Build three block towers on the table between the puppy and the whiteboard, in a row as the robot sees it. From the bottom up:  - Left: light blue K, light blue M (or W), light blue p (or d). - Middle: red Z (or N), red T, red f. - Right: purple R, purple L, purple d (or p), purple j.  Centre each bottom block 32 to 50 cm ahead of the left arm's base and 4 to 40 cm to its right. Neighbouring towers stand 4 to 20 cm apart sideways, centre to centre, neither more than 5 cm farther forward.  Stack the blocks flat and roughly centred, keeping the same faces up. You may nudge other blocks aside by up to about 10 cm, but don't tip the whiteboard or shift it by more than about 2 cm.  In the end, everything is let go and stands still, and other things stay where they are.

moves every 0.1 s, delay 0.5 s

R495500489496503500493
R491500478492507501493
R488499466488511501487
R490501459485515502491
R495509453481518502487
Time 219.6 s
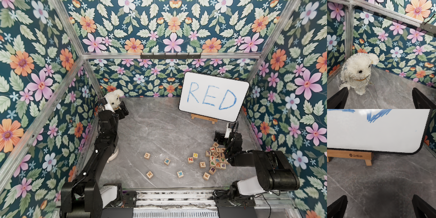C551 R599708372511546588599504486093 L432652383485513598594472518094

R497512451479520502492
R499508452479521502487
R499505452481522502491
R500503451481522502487
R501503449482522502491
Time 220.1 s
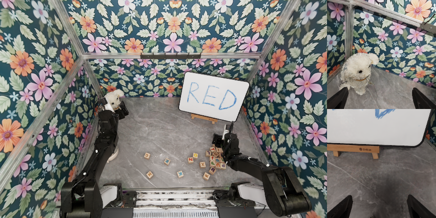C551 R591706364513553584598505482076 L432652383485513598594472518094

R502501449483522502491
R501499449484522502500
R501498450485521502500
R501498451485521502500
R506497464489517501500
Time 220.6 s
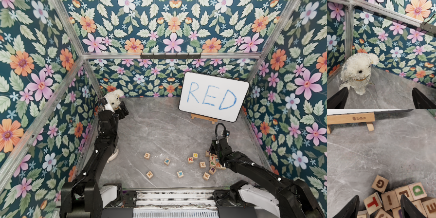C551 R583708346521574564593504464054 L432652383485513598594472518094

R504498466490516502500
R502499469491514503500
R497499469491512503500
R500498477493510502500
R501499480494509501500
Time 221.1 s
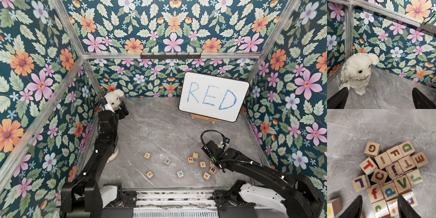C551 R579708332526585546586502449050 L432652383485513598594472518094

R502500483495507501500
R501500484496506500500
R501500486496505500500
R502501487496505500500
R503501487496505499500
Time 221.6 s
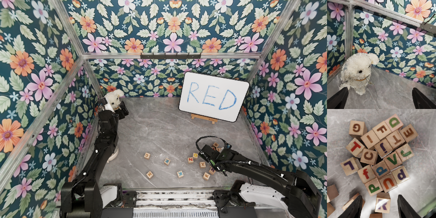C551 R577709323526590535579501438050 L432652383485513598594472518094

R503502487496504499500
R504501488496503498500
R506500491497502497500
R508500492498502497500
R509499493498501496500
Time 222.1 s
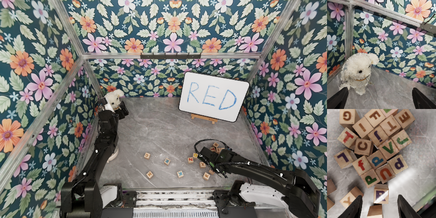C551 R575710319524592530575502434050 L432652383485513598594472518094

R509499493498501496500
R509499494498500496500
R508499495498500496500
R506499497499500497500
R504499498
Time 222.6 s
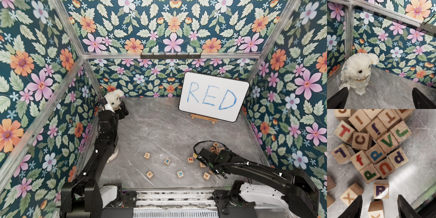C551 R574711317523593528573503432050 L432652383485513598594472518094

R502499500
hold
hold
hold
hold
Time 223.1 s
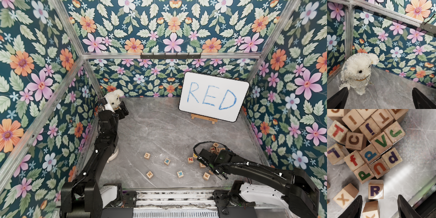C551 R575711315526593526573499431050 L432652383485513598594472518094

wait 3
R496505502501500501505
R492510503502501502505
R491517503
R492521503
R493517503
R494514503
R494512503
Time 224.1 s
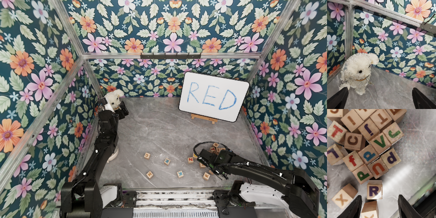C551 R575711315526593526573499431053 L432652383485513598594472518094

R496513502
R497511501
R497510501
R498511501
R498512501
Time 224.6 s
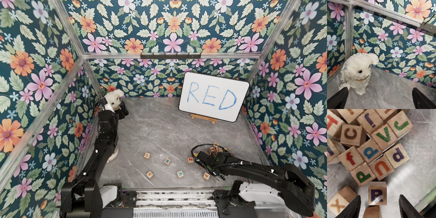C551 R574717316525593527572500431054 L432652383485513598594472518094

R498510501
R498507501
R498504501
R499503500
R500503500
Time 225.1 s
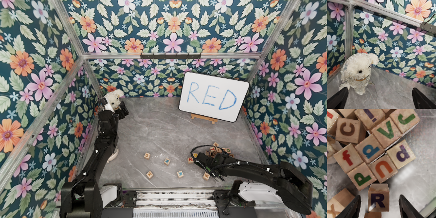C551 R574720316525593527572500431054 L432652383485513598594472518094

R500503500
R500503500
hold
hold
hold
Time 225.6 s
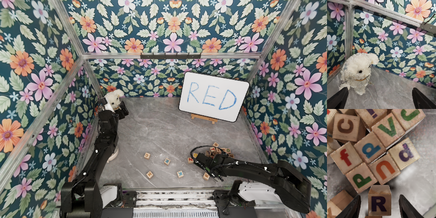C551 R573722316524593527572501431054 L432652383485513598594472518094

hold
R500500499499500500462
R500500499499500500462
R500500499499500500479
R500500500499500500489
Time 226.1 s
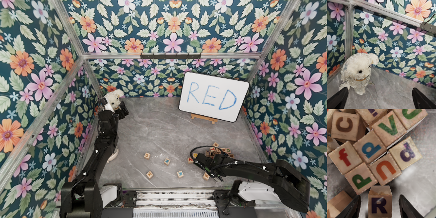C551 R573722316525593527572501431054 L432652383485513598594472518094

R500500500499500500488
R500500500499500500488
R500490499
R500480499
R500466499
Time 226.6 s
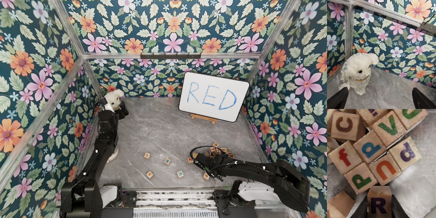C551 R573722316525593527572501431029 L432652383485513598594472518094

R498456501
R495456505500497501490
R494461509499494499490
R488476518498489498490
R482489526498486498490
R476499532499483498490
R470501537500481500490
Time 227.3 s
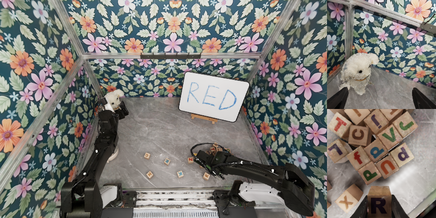C551 R572713317523593528572503431029 L432652383485513598594472518094

R465498542502480503490
R462497545503480504490
R461497545503479505490
R461498544503479504490
R461498544503479505490
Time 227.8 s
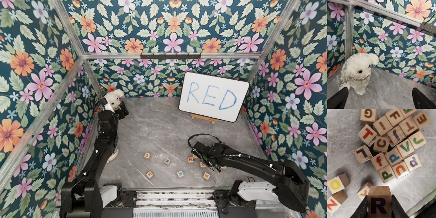C551 R567708324524593527580497440029 L432652383485513598594472518094

R460498544503479505490
R460498544502480505490
R459498544502480505490
R460498543502479505490
R460498543502479505490
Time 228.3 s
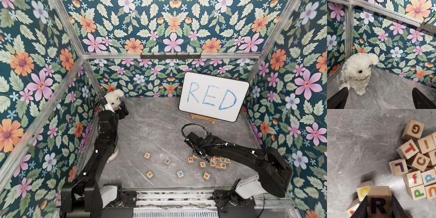C551 R556710340518593532592495461029 L432652383485513598594472518094

R463501541502480505490
R465503537503482505490
R471503529502485505490
R477506522502489505490
R480506518503492506490
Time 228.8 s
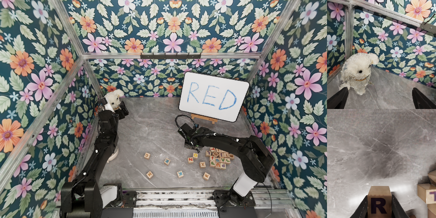C551 R545712353511593534598496480029 L432652383485513598594472518094

R483507516503494506490
R485507514503496506490
R487505512502497506490
R489505510502498505490
R490506508502498505490
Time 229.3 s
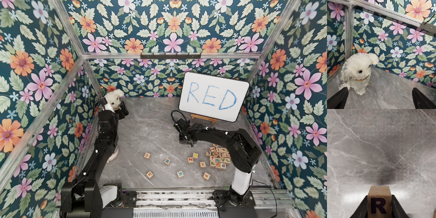C551 R537717362505594534600496498029 L432652383485513598594472518094

R491507507501498505490
R492509506501498504490
R494509504501499504490
R494507504501499504490
R494504504501499504490
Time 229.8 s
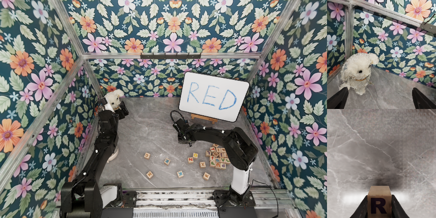C551 R535720364502593536600497501029 L432652383485513598594472518094

R493501505501499504490
R493501505501499504490
R494501505500499504490
R495501504500499503490
R496500503
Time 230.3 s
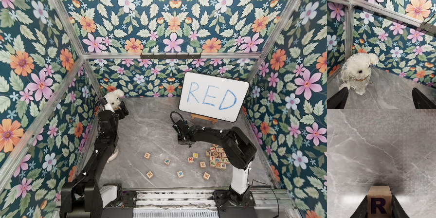C551 R535722364502593536600497501029 L432652383485513598594472518094

R497499501
R497499501
R498499501
hold
hold
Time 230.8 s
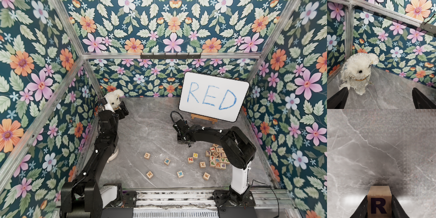C551 R534722365500593536600500501029 L432652383485513598594472518094

hold
hold
R500499501500500500530
R500499501501500500530
R499499501501500500522
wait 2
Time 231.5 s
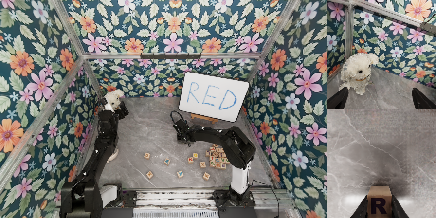C551 R533723366499593536600501502029 L432652383485513598594472518094

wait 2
R501490501
R501480501
R501467499
R501456496
R501458482500498500500
R500464469500496500500
R499478456499494499500
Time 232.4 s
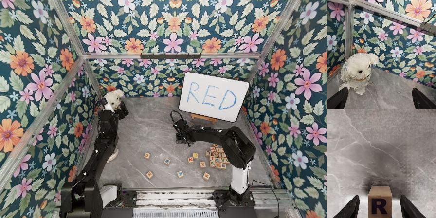C551 R533722366498593536600501502058 L432652383485513598594472518094

R499491448498493498500
R502500446498494497500
R502500449498495498500
R501497452500495499500
R501495454501495500500
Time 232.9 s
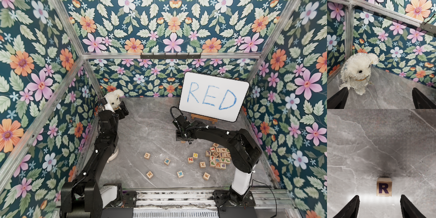C551 R531710364496592538600503505058 L432652383485513598594472518094

R501496454501496499500
R501497454501496499500
R502498455501496499500
R504498455500497499500
R507498470
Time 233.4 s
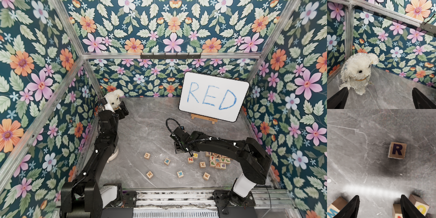C551 R527709342492593535598502519058 L432652383485513598594472518094

R508498474501500499500
R509499476501500498500
R509500473501499498500
R508499479
R510502485501501498500
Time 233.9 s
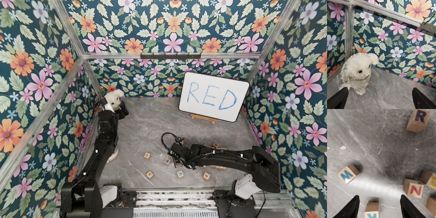C551 R524709326488593534596502528058 L432652383485513598594472518094

R511504489502501498500
R511506489
R510506490
R508504492502501500500
R506503493
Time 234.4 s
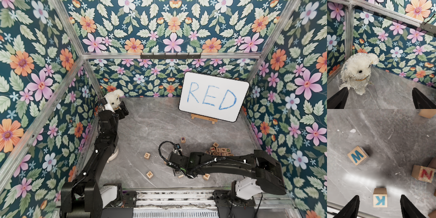C551 R522709317486593533595503532058 L432652383485513598594472518094

R506504492502500500500
R506502494
R507502496
R507501499
R508500500
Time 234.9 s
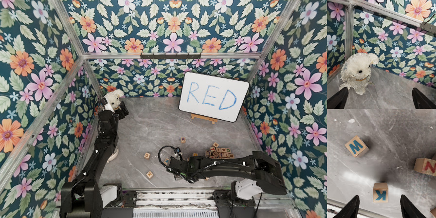C551 R523712313487594533594501533058 L432652383485513598594472518094

R508500500
R508500499
R507499499
R504497500
R503498501
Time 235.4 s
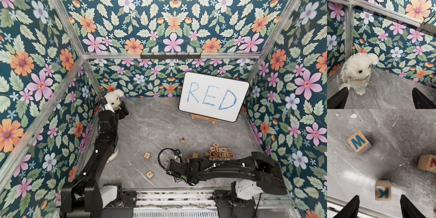C551 R523712311486593533594502534058 L432652383485513598594472518094

R502500500
R503502500
R502502499
R502501499
hold
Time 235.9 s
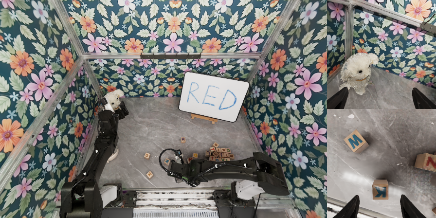C551 R524712311486593535594501533058 L432652383485513598594472518094

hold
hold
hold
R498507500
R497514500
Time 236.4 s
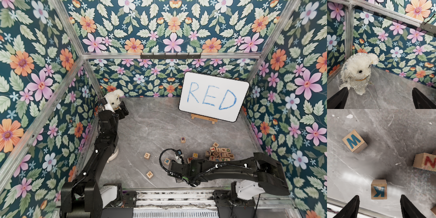C551 R525712311487593535594500533058 L432652383485513598594472518094

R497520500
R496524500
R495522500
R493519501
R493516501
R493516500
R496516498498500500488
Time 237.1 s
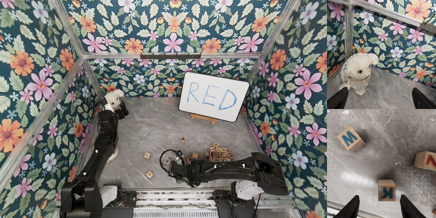C551 R526715311488593534594500533058 L432652383485513598594472518094

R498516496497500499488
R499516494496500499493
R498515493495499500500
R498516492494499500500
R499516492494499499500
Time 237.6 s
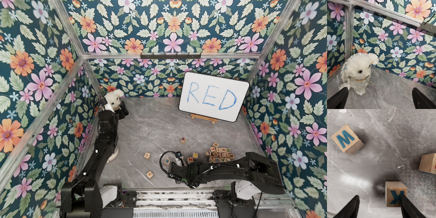C551 R525719312487592538595500533056 L432652383485513598594472518094

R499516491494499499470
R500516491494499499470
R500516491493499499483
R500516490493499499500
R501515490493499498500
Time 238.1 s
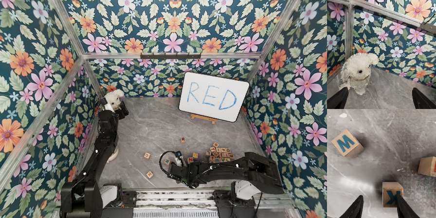C551 R524719313487591540595500532047 L432652383485513598594472518094

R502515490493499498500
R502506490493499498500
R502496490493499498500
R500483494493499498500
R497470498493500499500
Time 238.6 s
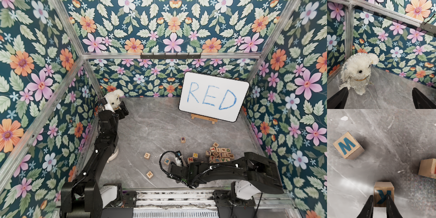C551 R524719314486590541595500532018 L432652383485513598594472518094

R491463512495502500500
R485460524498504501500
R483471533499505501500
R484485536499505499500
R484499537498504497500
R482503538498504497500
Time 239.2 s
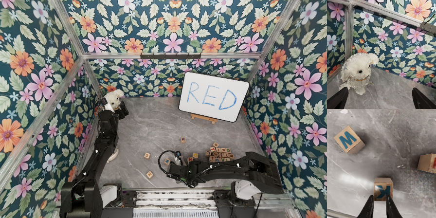C551 R524716312489593536595499532017 L432652383485513598594472518094

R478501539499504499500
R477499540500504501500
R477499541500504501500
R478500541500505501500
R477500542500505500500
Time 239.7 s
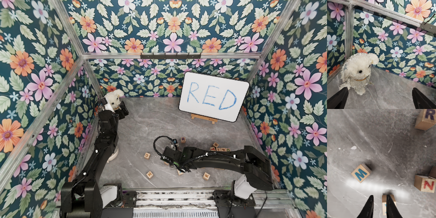C551 R517708326491593536597500522017 L432652383485513598594472518094

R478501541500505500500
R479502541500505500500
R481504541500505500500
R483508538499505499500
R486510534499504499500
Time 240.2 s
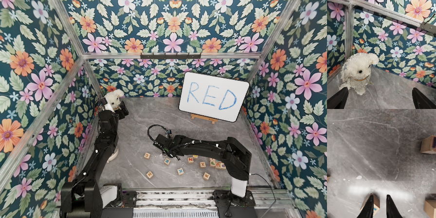C551 R508710342494593536599500514017 L432652383485513598594472518094

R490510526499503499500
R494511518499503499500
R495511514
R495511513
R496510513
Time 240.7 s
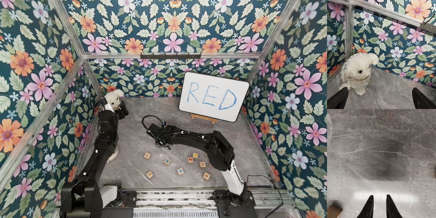C551 R499714358497593537600501505017 L432652383485513598594472518094

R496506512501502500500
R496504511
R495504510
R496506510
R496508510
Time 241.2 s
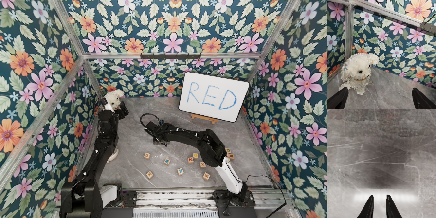C551 R497719362499593536600500503017 L432652383485513598594472518094

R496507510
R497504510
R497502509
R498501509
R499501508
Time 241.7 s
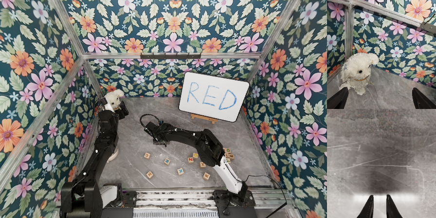C551 R497722363500594535600499503017 L432652383485513598594472518094

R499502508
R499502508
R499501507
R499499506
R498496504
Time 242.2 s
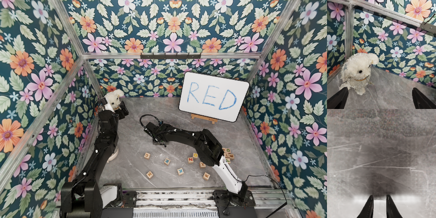C551 R496723364500593536600499503017 L432652383485513598594472518094

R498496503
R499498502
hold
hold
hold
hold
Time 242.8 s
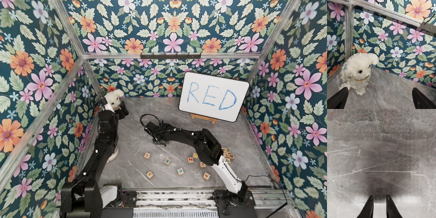C551 R496723365499593536600500502017 L432652383485513598594472518094

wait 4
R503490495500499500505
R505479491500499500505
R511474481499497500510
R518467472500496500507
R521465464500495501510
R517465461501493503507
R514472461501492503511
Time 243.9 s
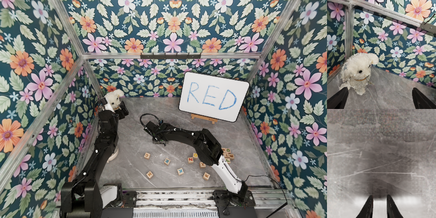C551 R496723366500593537600500502022 L432652383485513598594472518094

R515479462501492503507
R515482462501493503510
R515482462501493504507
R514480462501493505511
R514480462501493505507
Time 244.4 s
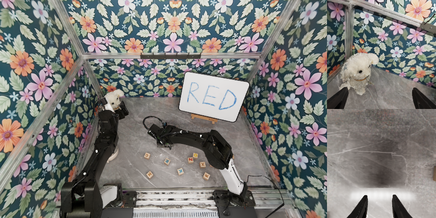C551 R504716355501594535600497505036 L432652383485513598594472518094

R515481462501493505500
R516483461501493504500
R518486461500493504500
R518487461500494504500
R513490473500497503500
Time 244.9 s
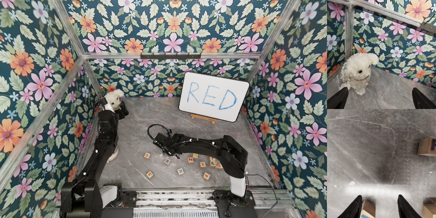C551 R513712340498593535599497514054 L432652383485513598594472518094

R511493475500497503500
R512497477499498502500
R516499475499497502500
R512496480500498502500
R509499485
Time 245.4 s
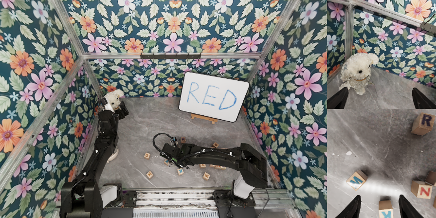C551 R519708326493593536597498524054 L432652383485513598594472518094

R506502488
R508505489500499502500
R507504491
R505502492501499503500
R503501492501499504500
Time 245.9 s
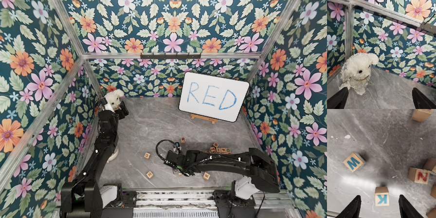C551 R522709319492593535596499527054 L432652383485513598594472518094

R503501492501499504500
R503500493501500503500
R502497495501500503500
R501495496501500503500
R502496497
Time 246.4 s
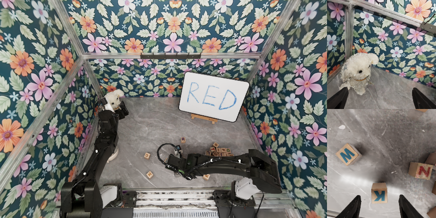C551 R524712317493594534596497528054 L432652383485513598594472518094

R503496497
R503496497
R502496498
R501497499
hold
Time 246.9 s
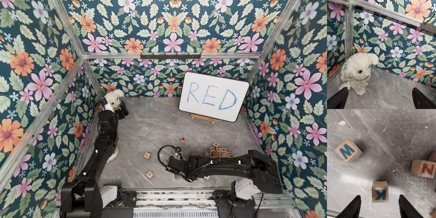C551 R524713316492593535596498529054 L432652383485513598594472518094

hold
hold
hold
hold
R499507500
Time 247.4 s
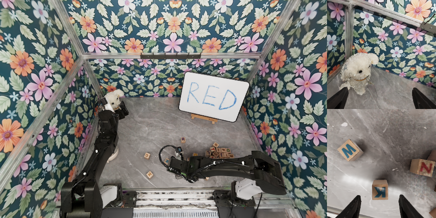C551 R525712315490593535596500529054 L432652383485513598594472518094

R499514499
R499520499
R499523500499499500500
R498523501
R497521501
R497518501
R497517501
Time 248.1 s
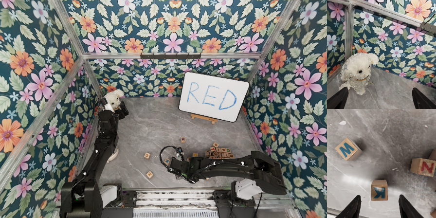C551 R525714315489593535596500529054 L432652383485513598594472518094

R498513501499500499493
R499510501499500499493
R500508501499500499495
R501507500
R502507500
